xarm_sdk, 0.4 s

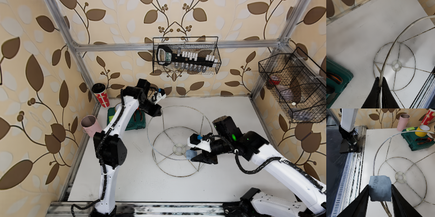R 189 -86 228, 12 76 -64, 99 -17 0, 43. L 455 43 196, 16 -51 -85, -74 -63 24, 4. Camera -107 42 879, 66 -3 -75, -9 -100 -4
right.set_servo_cartesian([189.2, -85.7, 228.5, -179.6, -50.1, 80.2])
right.set_gripper_position(396)
left.set_servo_cartesian([454.8, 42.6, 195.7, 164.4, -28.4, -42.4])
left.set_gripper_position(38)

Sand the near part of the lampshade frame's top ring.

right.set_servo_cartesian([214.0, -22.5, 239.9, -181.7, -54.1, 58.0])
right.set_gripper_position(0)
left.set_servo_cartesian([454.5, 39.6, 195.8, 163.1, -27.5, -39.2])
left.set_gripper_position(0)
